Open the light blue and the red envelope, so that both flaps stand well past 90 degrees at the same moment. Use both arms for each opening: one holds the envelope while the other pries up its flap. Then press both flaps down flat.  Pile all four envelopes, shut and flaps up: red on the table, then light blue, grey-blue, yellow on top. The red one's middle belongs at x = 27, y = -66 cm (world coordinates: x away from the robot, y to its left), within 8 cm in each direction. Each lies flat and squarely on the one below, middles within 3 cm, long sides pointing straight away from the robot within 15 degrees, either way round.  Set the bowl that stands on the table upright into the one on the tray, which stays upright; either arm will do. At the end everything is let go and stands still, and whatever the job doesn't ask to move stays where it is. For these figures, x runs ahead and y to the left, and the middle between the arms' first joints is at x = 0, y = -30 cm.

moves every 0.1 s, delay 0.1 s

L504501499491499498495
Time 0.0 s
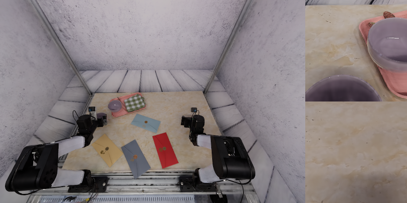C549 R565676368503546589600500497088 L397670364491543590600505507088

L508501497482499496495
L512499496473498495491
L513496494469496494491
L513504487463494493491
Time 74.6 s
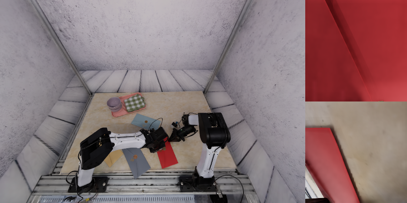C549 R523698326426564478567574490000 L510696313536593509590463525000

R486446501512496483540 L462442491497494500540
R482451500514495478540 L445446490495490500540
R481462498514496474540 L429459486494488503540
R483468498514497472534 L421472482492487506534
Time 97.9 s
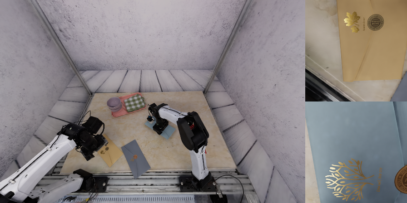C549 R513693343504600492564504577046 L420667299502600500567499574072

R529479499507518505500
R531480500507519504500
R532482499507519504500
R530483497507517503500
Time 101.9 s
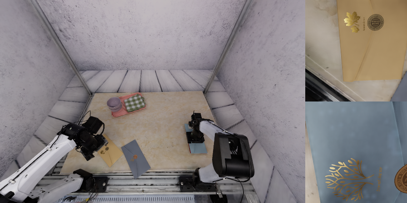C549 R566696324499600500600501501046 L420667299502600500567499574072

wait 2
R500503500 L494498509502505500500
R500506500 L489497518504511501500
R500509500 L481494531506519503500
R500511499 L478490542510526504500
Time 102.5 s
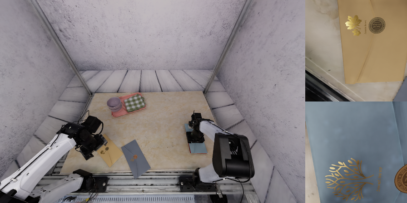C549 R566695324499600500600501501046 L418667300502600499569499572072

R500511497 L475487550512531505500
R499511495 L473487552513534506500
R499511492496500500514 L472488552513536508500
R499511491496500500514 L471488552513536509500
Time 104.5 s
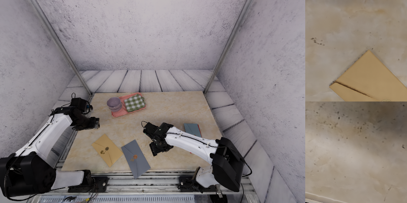C549 R506677305497600502592502540072 L398662334496597523600502508072

R440492470497496497500
R441492470497495497500
R443493470497495496500
R447494471498495496500
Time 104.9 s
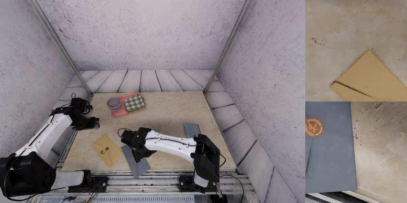C549 R483674297496600502587503549072 L398662334496597523600502508072

R459497475498496495500
R470499479498497495500
R488502487498500494500
R500504493498501494500
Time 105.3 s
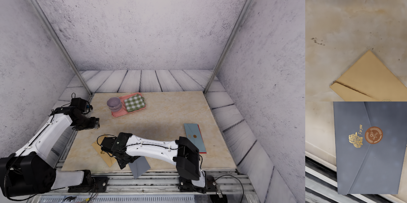C549 R466671291495600501583504556072 L398662334496597523600502508072

R506505496498502494500
R506505497498502495500
R504505497498502496500
R503506497498502496500
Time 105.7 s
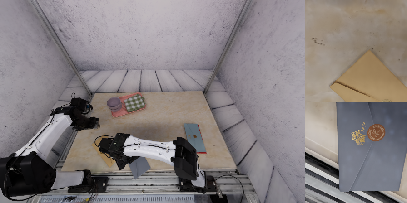C549 R466671290497600501583502556072 L398662334496597523600502508072

R502505498499502497500
R501503498
hold
hold
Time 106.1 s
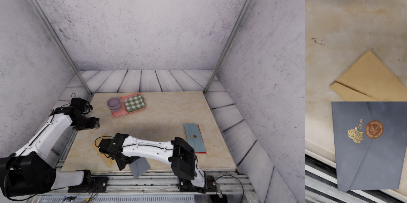C549 R466672290500600500584500555072 L398662334496597523600502508072

hold
hold
L502503492498493497500
L504505485496486495500
L506508475493477492500
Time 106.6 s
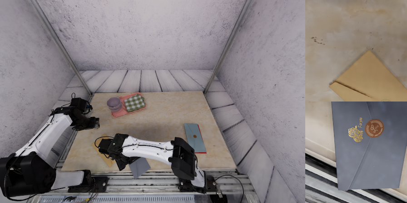C549 R466672289500600499584500554072 L398662334496597522599501511072

L508511467491471491500
L509512461489467490500
L510512459489465490500
L511512459489465491500
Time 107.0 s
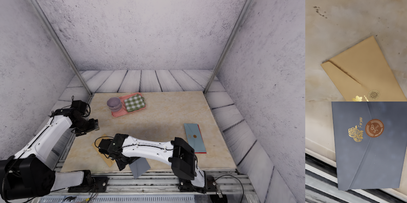C549 R466672289500600499584500554072 L399664327498599514593497538072

L512513459488465491500
L511511464489469493500
L510510468490473494500
L508507476493482495500
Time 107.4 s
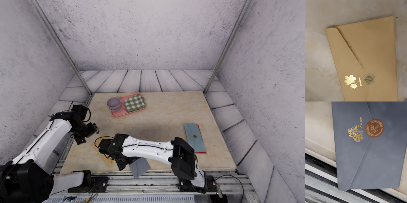C549 R466672289500600499584500554072 L402666318500600505576497565072

L506505482495489496500
L505504487496495497500
L504504489497497498500
L504504489497499498500
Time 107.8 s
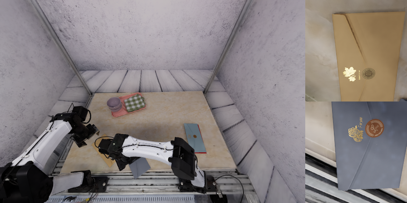C549 R466672289500600499584500554072 L403666315502600503568497574072

L503504489497499498500
L503503491497500499500
L502502494
L501501497
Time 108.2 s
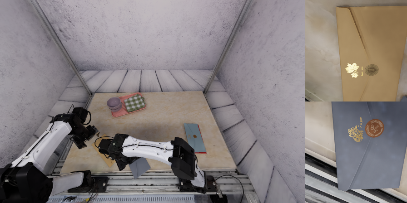C549 R466672289500600499584500554072 L404667313503600500567498574072

hold
hold
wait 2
R499515501500500500505 L500513501
R497530502500500500505 L500525501
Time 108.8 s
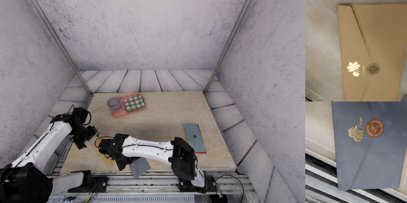C549 R466672289500600499584500554073 L404667312503600500567499574072

R498531501 L499523502
R498539502 L498526507
R496544503 L498531512504500500500
R497548503 L498537511503500500500
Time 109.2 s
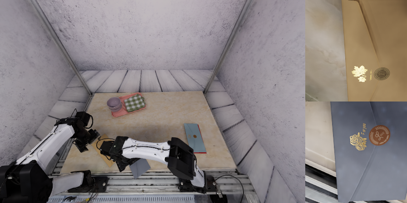C549 R466679289500600500584500555076 L404675310503600497567500574072

R497547503 L498539512503500500500
R496539503 L497535515505500500500
R496529503 L497527515505500501500
R499526502 L497522514505500501500
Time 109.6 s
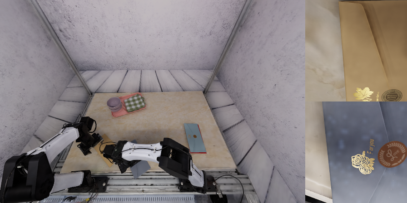C549 R465691290500600500584500555076 L404687309503600495567501574072

R501526501 L497518513505500501500
R503523501 L498514511504500500500
R504522501 L498513509
R505521501 L498512508
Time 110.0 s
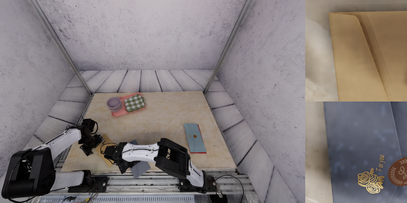C549 R463696290499600500584501555076 L404692311503600498567499574072

R506520500 L498513506
R506519500 L498511505
R506515500 L498510506
R506512500 L498510506
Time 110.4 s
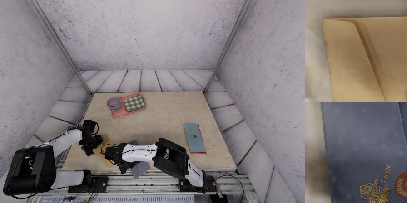C549 R463699290498600500584501555076 L404695311503600499567499574072

R507511500 L498511505
R508511500 L498511504
R508511500499501497495 L498508505
R507509500499500497495 L498505505
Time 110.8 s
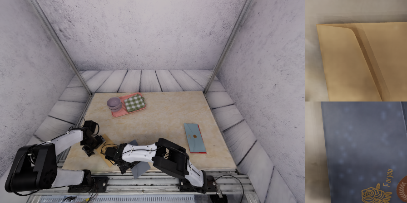C549 R463700290498600500584502555075 L404697311503600499567499574072

R505507500499500498491 L498503505
R505507500499500498491 L498503504
R505507500499500498491 L498503503
R504506499499500498491 L498503503
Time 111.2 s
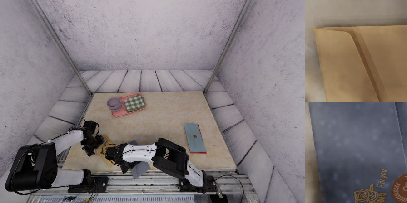C549 R464700290499600500584501555064 L404698312503600500567498574072

R504506499499500499491 L498503503
R503506499499500499491 L498503503
R503507499499500499491 L498503502
R502506499499500499491 L498503502
